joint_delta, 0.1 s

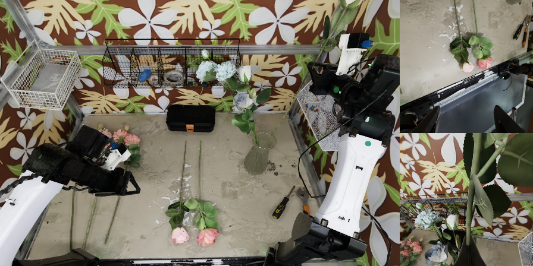R joints -27 90 121 -38 -44 8, 408 -365 542, 94 32 -10, 29 -93 -24, 0. L joints -25 72 88 -88 25 -19, 180 146 285, 7 -49 -87, -18 -86 47, 63. Camera -97 -56 899, 62 -1 -78, -2 -100 0

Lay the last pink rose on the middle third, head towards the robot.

R548448509329443287499 L480540557499535461501
